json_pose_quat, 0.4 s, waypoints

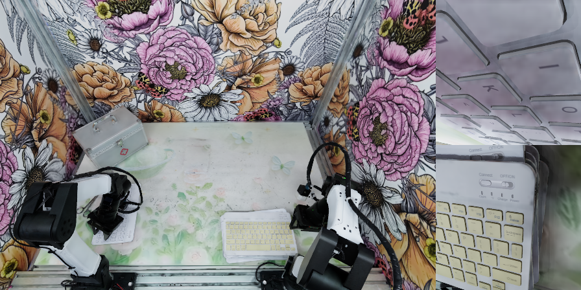R 147 -333 107, -1 34 -94, -2 -94 -34, 40. L 160 355 24, -37 39 -84, -42 -88 -23, 41. Camera -147 -66 877, 65 0 -76, -1 -100 0
{"right": {"position": [0.147, -0.333, 0.107], "rotation": [0.172, -0.985, 0.010, 0.005], "gripper": 0.040}, "left": {"position": [0.160, 0.355, 0.024], "rotation": [0.163, -0.942, 0.183, 0.227], "gripper": 0.041}}

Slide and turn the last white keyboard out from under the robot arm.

{"right": {"rotation": [0.172, -0.985, 0.011, 0.005]}, "left": {"position": [0.170, 0.309, 0.012], "rotation": [0.142, -0.948, 0.224, 0.178], "gripper": 0.040}}
